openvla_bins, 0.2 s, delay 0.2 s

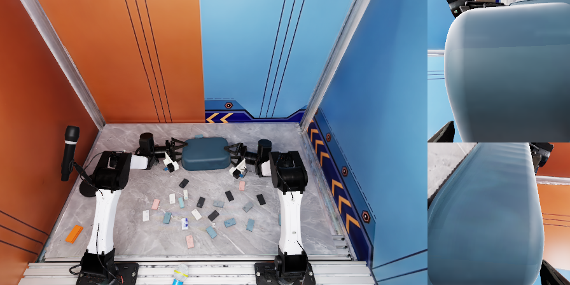R 69 54 1024, -92 -18 34, -16 -62 -77, 82. L -142 37 1038, 98 -8 19, -9 66 74, 82. Camera 872, -1 -65 -76

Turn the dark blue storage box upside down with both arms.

133 128 130 123 154 137 233 123 128 130 122 102 122 231
